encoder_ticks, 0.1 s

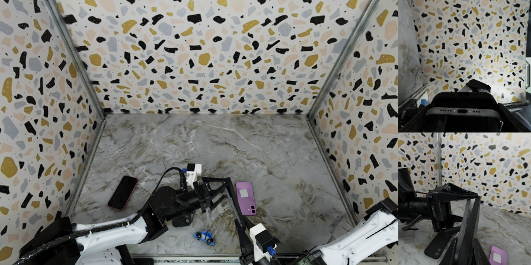R joints 117 58 41 -19 90 32, 63 -60 291, 90 43 2, 43 -90 9, 19. L joints -55 67 24 49 14 -90, 173 -26 271, 34 -93 10, -7 9 99, 74. Camera -138 62 889, 65 -1 -76, 0 -100 1
3374,2709,2514,1833,3073,2407,19,1418,2815,2322,2604,2210,1027,74

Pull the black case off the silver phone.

3378,2713,2522,1825,3051,2414,18,1411,2788,2316,2579,2184,1015,55
